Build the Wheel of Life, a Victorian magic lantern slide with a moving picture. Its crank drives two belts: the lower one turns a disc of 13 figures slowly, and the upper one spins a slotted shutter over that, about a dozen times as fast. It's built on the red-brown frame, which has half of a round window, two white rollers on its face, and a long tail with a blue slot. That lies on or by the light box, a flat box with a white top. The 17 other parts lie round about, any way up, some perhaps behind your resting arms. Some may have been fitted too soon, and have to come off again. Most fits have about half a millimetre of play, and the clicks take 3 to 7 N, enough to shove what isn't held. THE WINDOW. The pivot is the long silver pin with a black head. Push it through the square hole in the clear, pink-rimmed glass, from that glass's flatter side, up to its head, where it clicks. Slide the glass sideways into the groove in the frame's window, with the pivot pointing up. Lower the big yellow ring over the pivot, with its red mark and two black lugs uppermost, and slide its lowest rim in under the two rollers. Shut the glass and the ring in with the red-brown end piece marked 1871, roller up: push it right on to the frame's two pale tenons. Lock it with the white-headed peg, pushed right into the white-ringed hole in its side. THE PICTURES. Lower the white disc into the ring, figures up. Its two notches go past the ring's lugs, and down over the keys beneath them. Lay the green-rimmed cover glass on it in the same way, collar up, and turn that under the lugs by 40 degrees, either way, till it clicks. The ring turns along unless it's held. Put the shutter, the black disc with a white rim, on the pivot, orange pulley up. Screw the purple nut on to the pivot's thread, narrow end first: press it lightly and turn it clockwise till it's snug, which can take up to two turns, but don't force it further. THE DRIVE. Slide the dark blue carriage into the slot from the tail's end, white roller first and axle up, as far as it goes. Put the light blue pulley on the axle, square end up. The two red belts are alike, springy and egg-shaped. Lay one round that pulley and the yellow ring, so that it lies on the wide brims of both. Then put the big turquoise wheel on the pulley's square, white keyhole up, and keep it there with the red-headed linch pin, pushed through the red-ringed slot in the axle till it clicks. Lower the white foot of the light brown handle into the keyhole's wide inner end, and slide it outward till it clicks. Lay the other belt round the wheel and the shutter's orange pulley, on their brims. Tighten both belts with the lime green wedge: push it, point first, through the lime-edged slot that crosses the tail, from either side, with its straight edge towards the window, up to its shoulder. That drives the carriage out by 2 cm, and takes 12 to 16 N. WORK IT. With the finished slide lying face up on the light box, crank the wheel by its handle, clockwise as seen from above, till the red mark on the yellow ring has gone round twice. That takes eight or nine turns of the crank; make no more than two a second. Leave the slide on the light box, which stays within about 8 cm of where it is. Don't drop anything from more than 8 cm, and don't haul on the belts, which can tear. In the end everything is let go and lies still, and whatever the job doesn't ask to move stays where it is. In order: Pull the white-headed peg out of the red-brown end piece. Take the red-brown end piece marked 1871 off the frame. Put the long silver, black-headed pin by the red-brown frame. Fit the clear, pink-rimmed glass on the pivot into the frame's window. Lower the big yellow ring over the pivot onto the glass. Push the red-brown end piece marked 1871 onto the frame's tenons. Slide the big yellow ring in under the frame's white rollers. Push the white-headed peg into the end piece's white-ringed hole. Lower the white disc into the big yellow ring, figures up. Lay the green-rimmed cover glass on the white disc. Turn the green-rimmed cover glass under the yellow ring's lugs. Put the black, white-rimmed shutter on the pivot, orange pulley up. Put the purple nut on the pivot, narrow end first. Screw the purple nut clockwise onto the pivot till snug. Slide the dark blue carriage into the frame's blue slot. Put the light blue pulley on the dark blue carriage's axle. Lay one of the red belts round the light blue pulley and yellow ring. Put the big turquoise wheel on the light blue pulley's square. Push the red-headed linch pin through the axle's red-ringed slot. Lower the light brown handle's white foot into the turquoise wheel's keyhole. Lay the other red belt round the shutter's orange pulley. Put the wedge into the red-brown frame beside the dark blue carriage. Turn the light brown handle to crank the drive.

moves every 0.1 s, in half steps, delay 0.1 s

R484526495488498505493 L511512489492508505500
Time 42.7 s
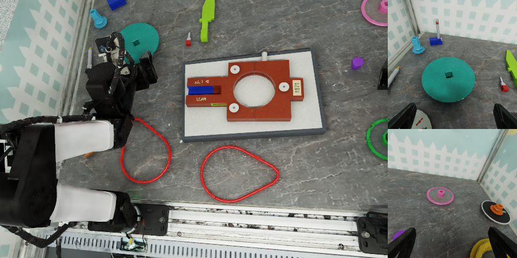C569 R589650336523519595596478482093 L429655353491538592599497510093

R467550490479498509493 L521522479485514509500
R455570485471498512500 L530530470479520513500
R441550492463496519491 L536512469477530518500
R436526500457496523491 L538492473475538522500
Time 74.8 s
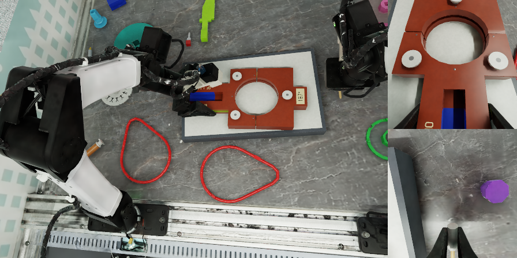C569 R556674333501597525600500495012 L482668325572569494492500400072

L490502507500494504490
L490502507500494504490
L490502507500494504490
L490502507500494504490
R500506500 L490502507500494504490
R500512502 L490502507500494504490
R500514502502500498490 L490502507500494504490
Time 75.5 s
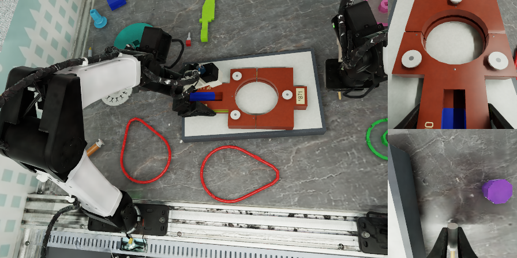C569 R556675333501597525600500495012 L482668325572569494492499400072

R500516502 L490502507500494504490
R500514502 L490502507500494504490
R498512504 L490502507500494504490
R498508504 L490502507500494504490
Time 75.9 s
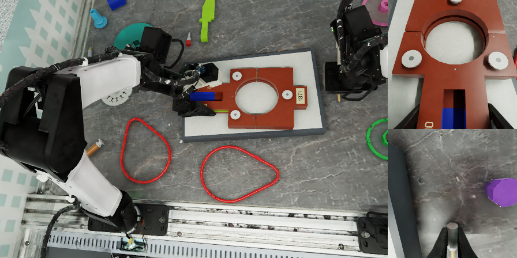C569 R556678333501597525600500495012 L482668325572569494492499400072

R500508502 L490502507500494504490
R502508498 L490502507500494504490
R502508498 L490502507500494504490
R502508496 L490502507500494504490
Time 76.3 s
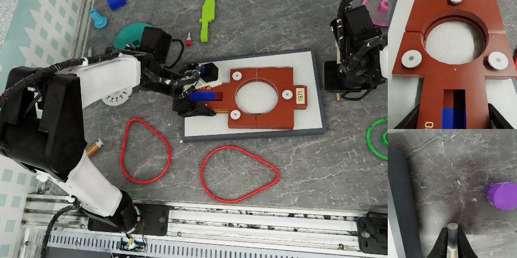C569 R556678334501596526600501495012 L482668325572569494492499400072

R502508496 L490502507500494504490
R500500500500500500490 L490502507500494504490
L490502507500494504490
L490502507500494504490
L490502507500494504490
R498500500500500500514 L490502507500494504490
R498500500500500500512 L490502507500494504490
R498500498500500500510 L490502507500494504490
R500494502 L490502507500494504490
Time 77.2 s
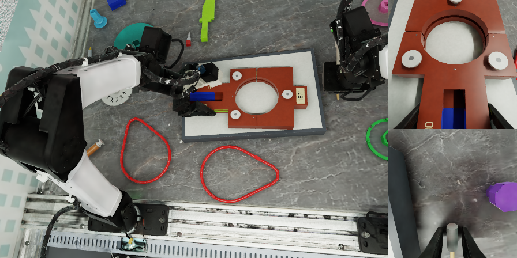C569 R556679333501597526600500495024 L482668325573569494492499400072

R498492502 L490502507500494504490
R498492502 L490502507500494504490
R500478498 L490502507500494504490
R501464492 L490502507500494504490
R501448488 L490502507500494504490
R499434488 L490502507500496504490
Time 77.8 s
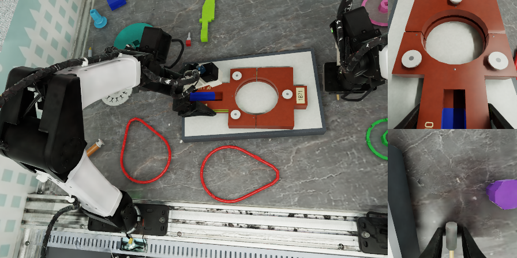C569 R557677332501597525600500495024 L482668325573569494492499400072

R500444494 L490502507500496504490
R498460500 L490502507500496504490
R496470506 L490502507500496504490
R494474506 L490502507
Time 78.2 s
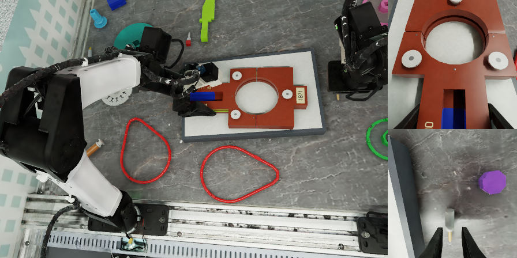C569 R557673330501597524600500495024 L482668325573569494492499400072

R495474510 L490502507
R495472512506502502500 L490502507
R495474512506502502500 L490502507
R497480508 L490502507
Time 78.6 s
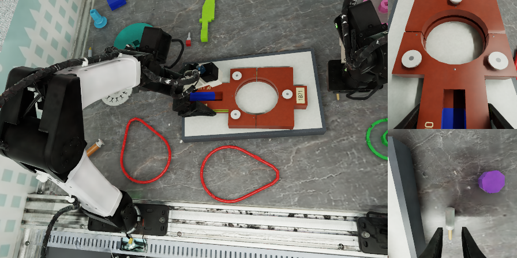C569 R557671331501597525600500495024 L482668325573569494492499400072

R498492502 L490502507
L490502507
L492502507
L492502507
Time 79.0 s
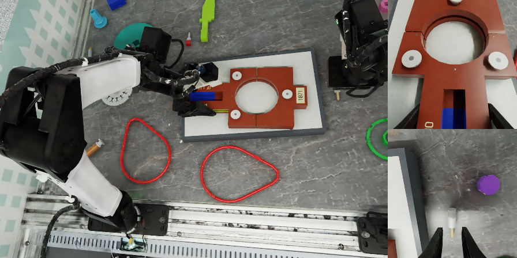C569 R556670332501596526600500495024 L482668326573569494492499400072

L490502507
R495488492496484502500 L490502507
R489474485492470505500 L492502507
R481470485495454508507 L494502504
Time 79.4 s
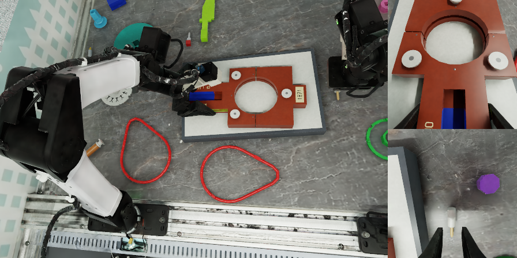C569 R556669331500597525600500498024 L482668326573569494493499400072

R471474492499444512507 L496502504
R473484490499442512508 L496502504
R475492488497442512505 L496502504
R475492488499442514507 L498500502
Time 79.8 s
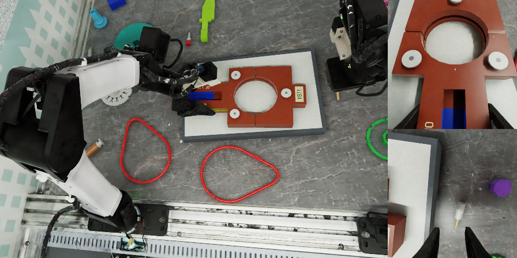C569 R553666329491597523597504522034 L482668326573569494493499400072

R473490490501442516505 L498500504
R473488490503442516507 L498500502
R471486490505442518505
R471486492507442518508
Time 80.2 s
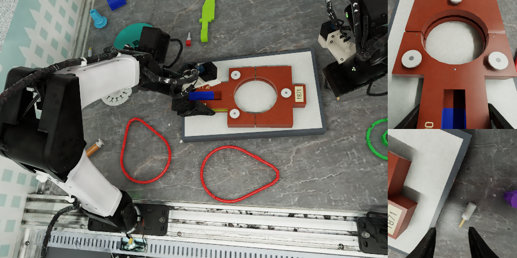C569 R550666327480596519589509545043 L481668326572569495493499400072

R471484492509442519505
R471484492511444519507
R471484490513444521505
R471484488513444521508
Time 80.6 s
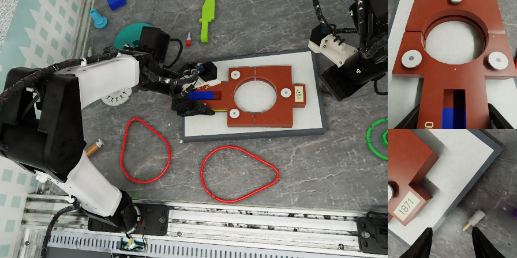C569 R547664326470594516574512566053 L481668326572569495493499400072

R471486488516444523505
R473488486516446523506
R475490484516448523500
R475492484516450523506
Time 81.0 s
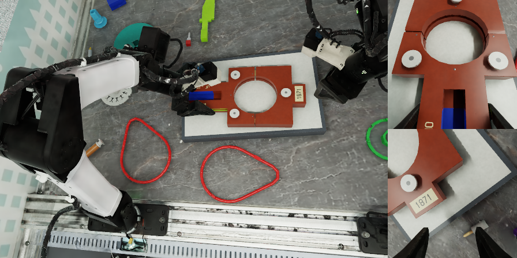C569 R544662326460591514556512582061 L481668326572569495494499400072

R477494482516452523500
R477496480516454523500
R476500478516454523500
R476500478518454523500
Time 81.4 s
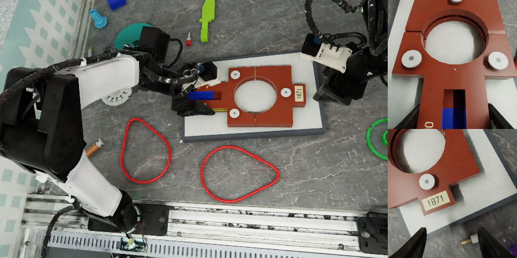C569 R542661325451586512537508592065 L481668326572569495494499400072

R476498478518456525500
R476498478518456525500
R474498478520454527500
R479500481513466521500
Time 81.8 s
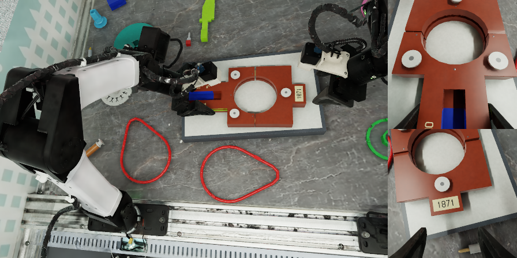C569 R539660323443582510518501598065 L481668326572569495494499400072

R485504481505476518500
R491508483501486514500
R493510484497490512500
R495510484495494510500
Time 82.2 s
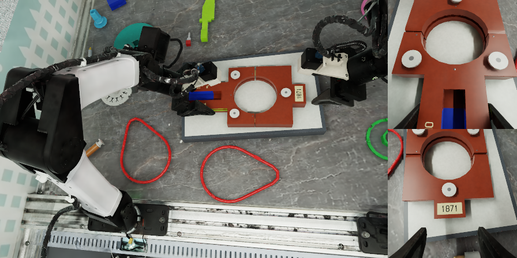C569 R538660323440579509510496599065 L481668326572569495494499400072

R495510484495494510500
R495510486493496509500
R495510490494498506500
R496508494
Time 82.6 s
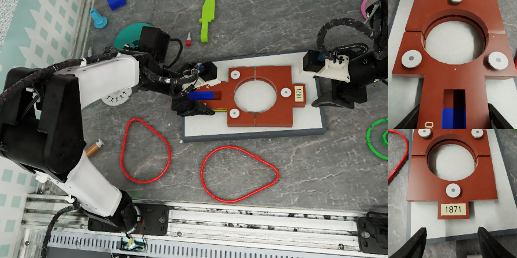C569 R538660321436577507508498600065 L481668326572569495494499400072

R500506496
hold
hold
hold
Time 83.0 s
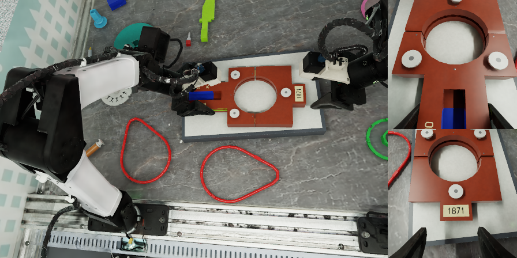C569 R538661321435576506508499600065 L481668326572569495494499400072

hold
R486512507
R477524510
R471530512
R473526510498502498500
R477520510
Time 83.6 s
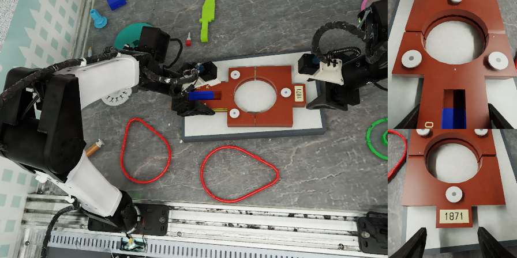C569 R535665322435576505507500600065 L481668326572569495494499400072

R483516509
R484514507
R486516503
R486518503
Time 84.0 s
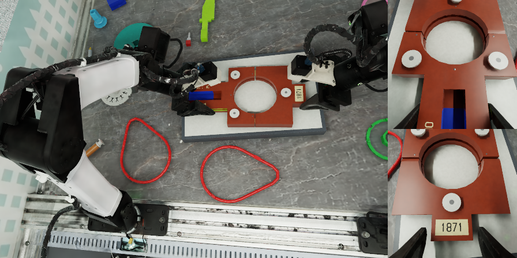C569 R532666323435575506508499600065 L481668326572569495494499400072

R486520503
R488516503
R494510502
R498506504
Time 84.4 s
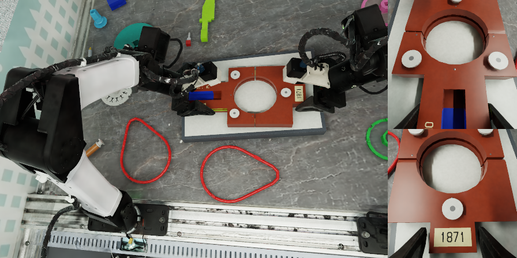C569 R530668323434575505508500600065 L481668326572569495494499400072

R500506504
R500506502
R500506502
R500506500
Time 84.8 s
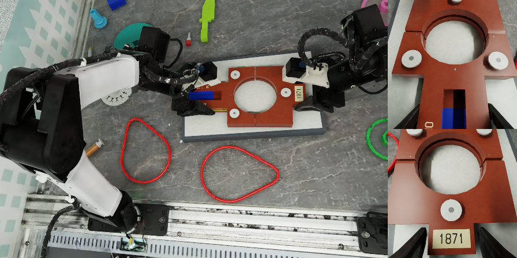C569 R530668323435576506508499600065 L481668326572569495494499400072

R502504500
hold
hold
hold
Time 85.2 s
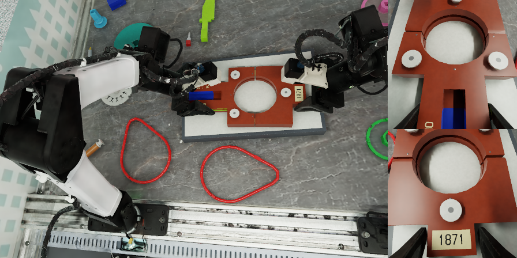C569 R530669323436577506509500600065 L481668326572569495494499400072

hold
hold
R498500500500498500460
R498500500500498500460
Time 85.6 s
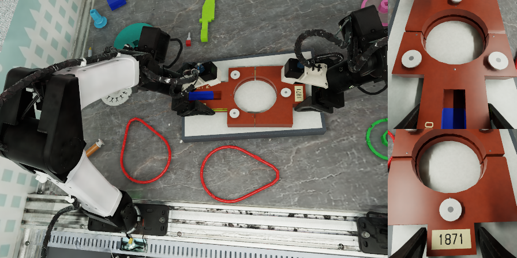C569 R530669323436577506509500600050 L481668326572569495494499400072

R498498502500498500460
R498498500500498500460
R498498500500498500460
R498498500
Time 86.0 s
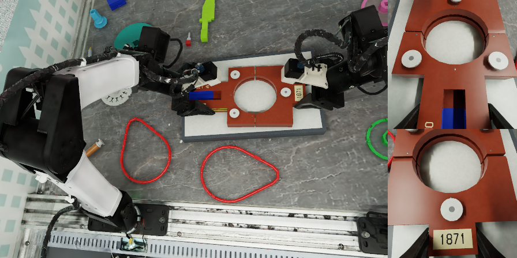C569 R530669323436577506509500600050 L481668326572569495494499400072

R498500500
R498498500
R500498500
R500500500
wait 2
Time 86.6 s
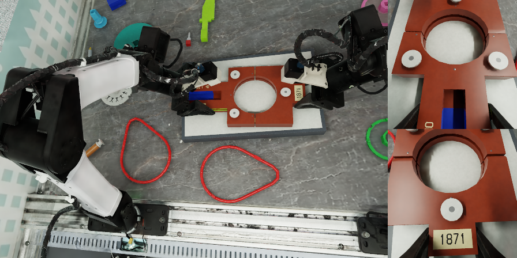C569 R530669323436577506509500600050 L481668326572569495494499400072

R506500500500500502508
R512500497500498502500
R516500497
R518500495
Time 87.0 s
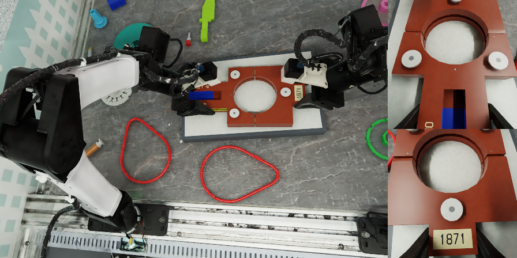C569 R530669323436577506508500600050 L481668326572569495494499400072

R524498496
R524498496
R526498496
R526498496
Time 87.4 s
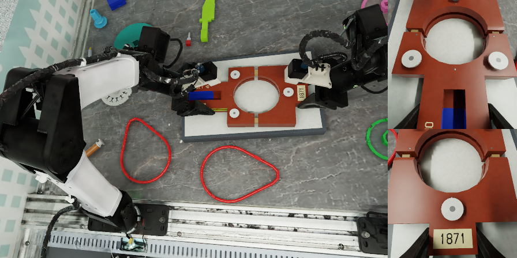C569 R533669323436576505507499600050 L481668326572569495494500400072

R524498496
R526498496
R528498498
R528498498
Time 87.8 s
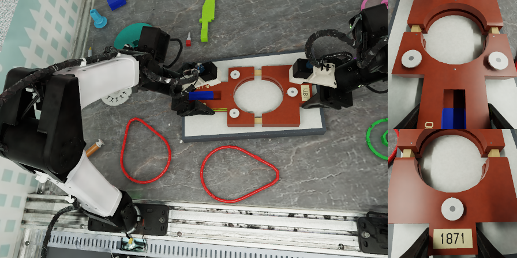C569 R535669323436576505506499600050 L481668326572569495494500400072

R526498498
R524498498500504500500
R522498499
R526498498
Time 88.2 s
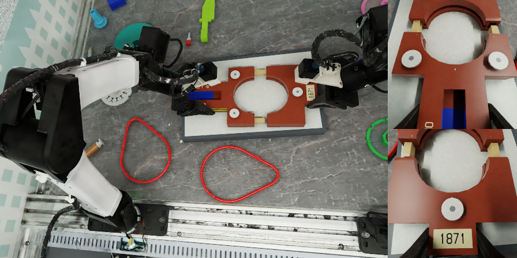C569 R537669323436576505506499600050 L481668326572569495494500400072

R528498498
R528498498
R522498497
R514498495
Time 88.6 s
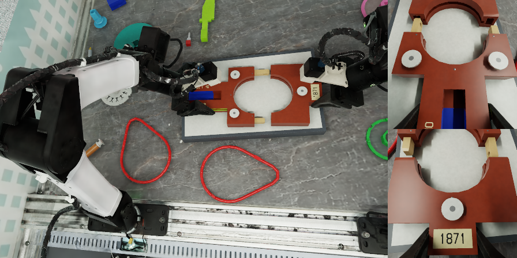C569 R540669323436576505507499600050 L481668326572569495494500400072

R512498495
R512498495
R510498495
R510498495
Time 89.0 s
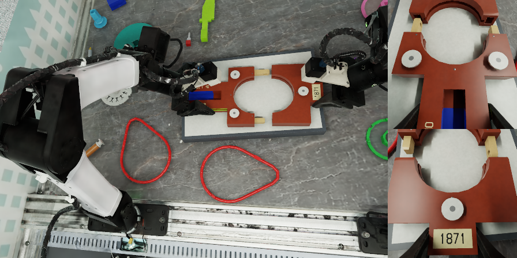C569 R541669323436576505507499600050 L481668326572569495494500400072

R506498496
R506498496
R504498496
hold
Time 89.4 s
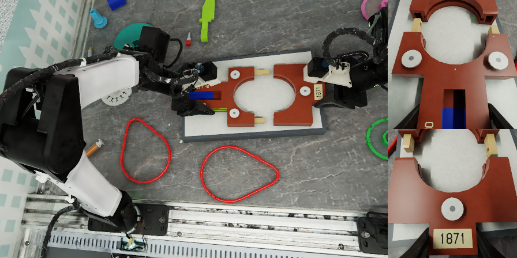C569 R541669323436576506508499600050 L481668326572569495494499400072

hold
hold
hold
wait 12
L500500500500500500520
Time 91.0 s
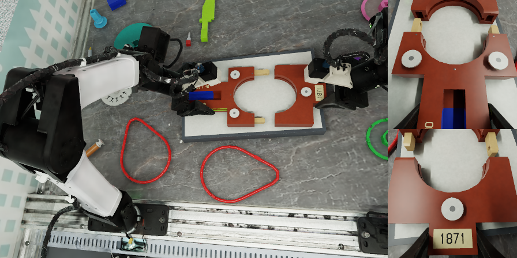C569 R542669322436577506508499600050 L481668326572569495494499400072

L498500500500500500520
L500500500500500500518
L506498506506502496500
L504498506506502496500
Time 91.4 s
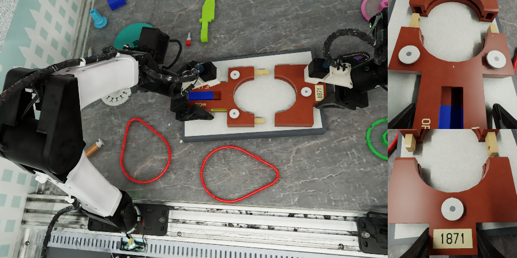C569 R542669322436577506508499600050 L480669325571570494496496400090

L504498506506504496500
L504498506508504497500
L504498506506504498500
L504498506508504497500
L504498506508504497500
R500480496496502498490 L484480495502504500500
R503462490490504499490 L463460486498504500500
R507444518492516497490 L441444494498490504500
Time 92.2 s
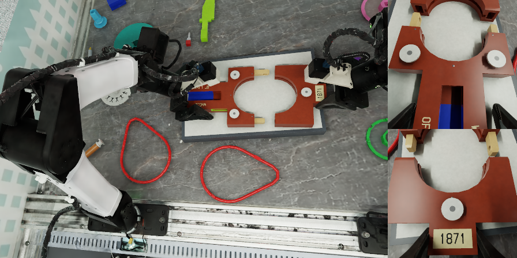C569 R542668321437577504509502600050 L477668325569572494498493400090

R510434551496526496490 L434434502504480504500
R512442581502532496490 L450432507512478499492
R516454593504534496490 L466442506514478495492
R519466599504536496490 L474456502514480493495
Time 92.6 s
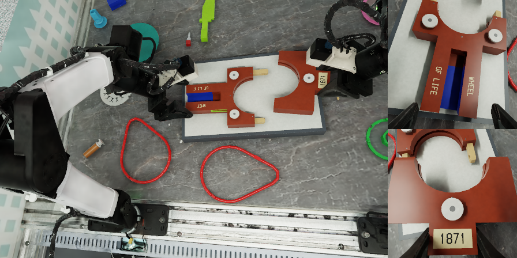C569 R543659329439578511521502598050 L464662325563578503516491402083

R515484577502528498490 L490468505511488491500
R516500581502528498490 L489466511515488491495
R518508591504530498490 L485462513518486493495
R517504605508532499490 L479460511518484493500
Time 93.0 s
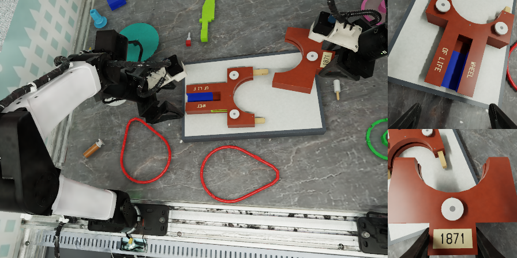C569 R545657338443580518534504594050 L458662323559580508529488405079

R520504619512534499490 L475458518520480493495
R520504623512536501490 L473462522520478493495
R518506615512532501490 L477466522520482493500
R518518615514532503490 L478468528522482495495
